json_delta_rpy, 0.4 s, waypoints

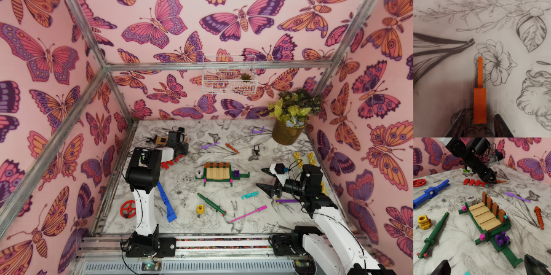R 227 -166 180, 48 83 -28, 87 -50 1, 70. L 517 211 20, 68 -15 -72, -22 -98 0, 32. Camera -120 61 885, 63 1 -78, -1 -100 -2

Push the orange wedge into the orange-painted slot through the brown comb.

{"right": {"position": {"x": -0.1, "y": 0.0, "z": 0.0}}, "left": {"position": {"x": 10.1, "y": -1.5, "z": -6.3}, "rotation": {"roll": -0.3, "pitch": -0.4, "yaw": 0.5}}}
